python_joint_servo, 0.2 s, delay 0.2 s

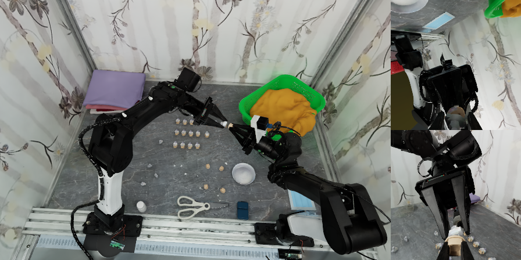R joints 14 73 21 59 -47 4, 293 -104 241, 48 87 9, 87 -49 1, 13. L joints -31 113 100 -42 67 -106, 314 -63 240, -29 -89 -35, 85 -41 34, 19. Camera -155 18 877, 56 1 -83, 5 -100 2
right.servo_j([0.249, 1.272, 0.375, 1.024, -0.815, 0.073])
right.gripper.move(0.013)
left.servo_j([-0.533, 1.970, 1.744, -0.736, 1.178, -1.846])
left.gripper.move(0.019)

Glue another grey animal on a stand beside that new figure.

right.servo_j([0.247, 1.271, 0.375, 1.023, -0.814, 0.072])
right.gripper.move(0.007)
left.servo_j([-0.580, 1.954, 1.719, -0.642, 1.151, -1.936])
left.gripper.move(0.014)
